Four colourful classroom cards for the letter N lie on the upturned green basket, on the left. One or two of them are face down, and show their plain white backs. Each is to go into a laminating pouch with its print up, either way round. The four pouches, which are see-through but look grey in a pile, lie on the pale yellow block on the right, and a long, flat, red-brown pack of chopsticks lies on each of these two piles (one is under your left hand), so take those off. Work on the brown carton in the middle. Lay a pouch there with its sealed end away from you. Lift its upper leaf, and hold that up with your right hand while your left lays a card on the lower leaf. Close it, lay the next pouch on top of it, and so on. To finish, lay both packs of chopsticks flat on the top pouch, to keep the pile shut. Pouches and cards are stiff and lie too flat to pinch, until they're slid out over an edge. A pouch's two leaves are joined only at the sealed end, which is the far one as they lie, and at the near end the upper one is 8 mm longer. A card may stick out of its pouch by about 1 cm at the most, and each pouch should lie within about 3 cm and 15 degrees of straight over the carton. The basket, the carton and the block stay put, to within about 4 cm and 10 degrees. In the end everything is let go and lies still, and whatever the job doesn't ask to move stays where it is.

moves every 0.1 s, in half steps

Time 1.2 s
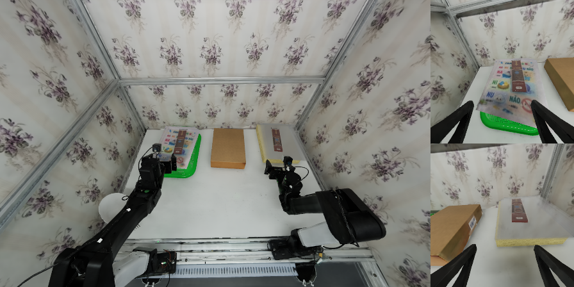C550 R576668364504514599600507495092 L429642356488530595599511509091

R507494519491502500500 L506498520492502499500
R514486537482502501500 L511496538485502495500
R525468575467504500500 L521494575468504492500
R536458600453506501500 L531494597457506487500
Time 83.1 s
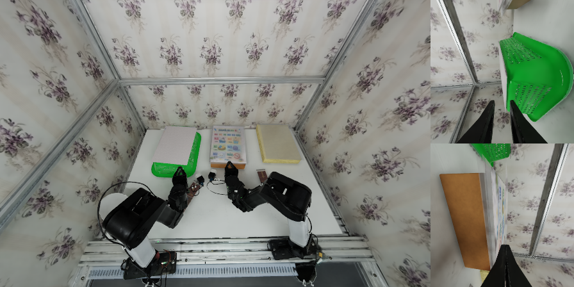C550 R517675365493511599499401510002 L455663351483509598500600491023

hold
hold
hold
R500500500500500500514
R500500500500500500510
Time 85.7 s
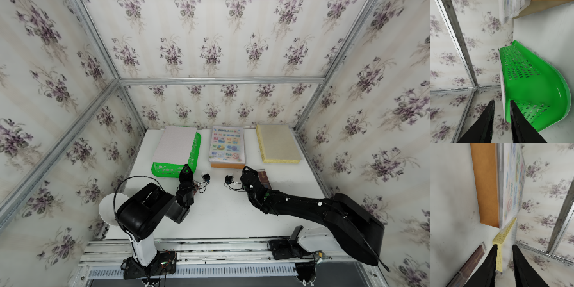C550 R541673351496539592502408539025 L462664355484508598500600492023

R642468501525492503500 L496504498
R639486523520488500500 L496504498
R631498535514482498500
R619504543512476499500
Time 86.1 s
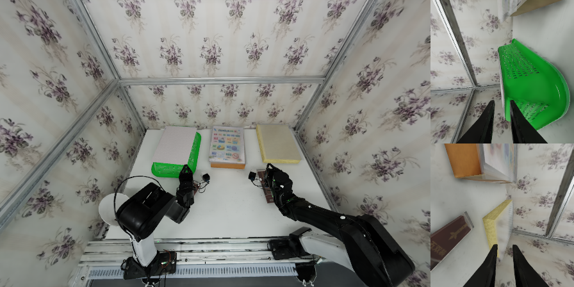C550 R568672355503533594506406532025 L461665355483509598500600491023

R610504543512470499500
R602508542512466499500
R597510542512466499500
R580506541516466498505
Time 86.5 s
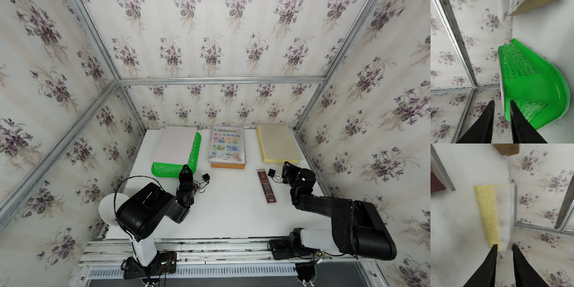C550 R597678363502533594507406533026 L461665355482509598500600491023

R570504538519468497505
R558514528517470497500
R552524521512474497500
R524512524512478497500
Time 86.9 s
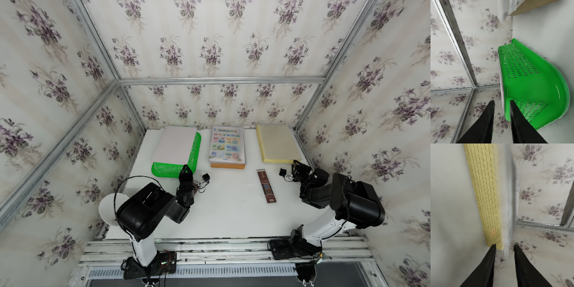C550 R611684368497530595506405530030 L461665355482509598500600491023

R499500530511480496500
R483490523508482497500
R482490511505486498500
R480498500502488501500
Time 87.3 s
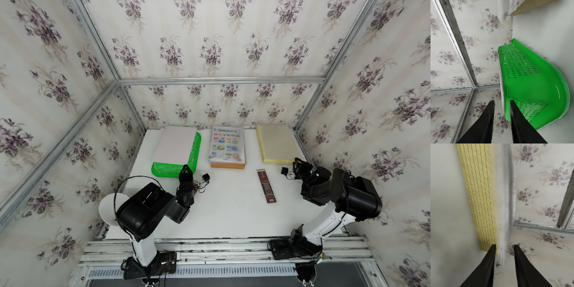C550 R613683372494526596503404526030 L461665355482509598500600491023

R479504497499490502500
R482504496499490502500
R482506496499492502500
R485506495499492502500
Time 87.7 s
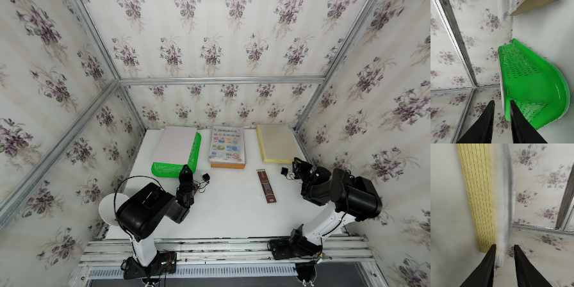C550 R612682372492525596503403525030 L461665355482509598500600491023

R488506497
R494506495
R495506496
R497506497
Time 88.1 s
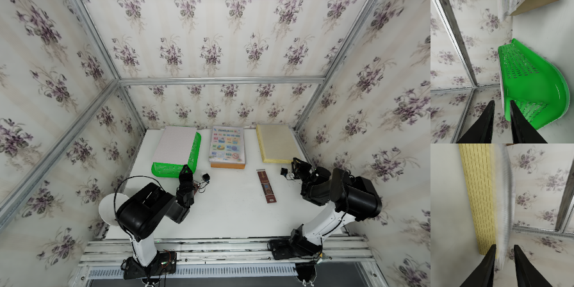C550 R611683372489525596502403525030 L461665355482509598500600491023

R499506497
R501504498
hold
hold
